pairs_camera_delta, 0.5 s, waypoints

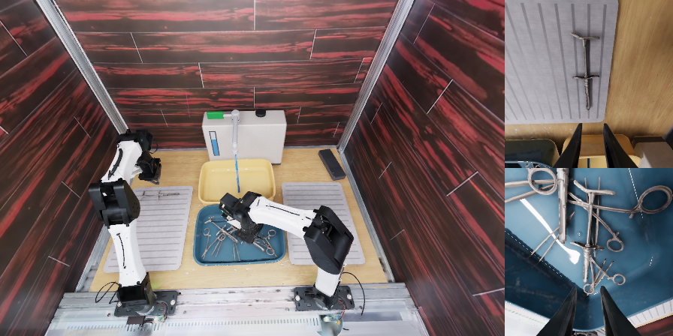R -3 256 830, 7 58 82, 54 -71 46, 30. L -417 53 953, 0 61 79, -5 -79 61, 26. Camera 894, 0 -63 -77

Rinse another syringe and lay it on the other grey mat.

R: position x=-11 y=+26 z=+44 rotation rx=+7.7 ry=+5.7 rz=-0.6 grip=+2 | L: grip=+1
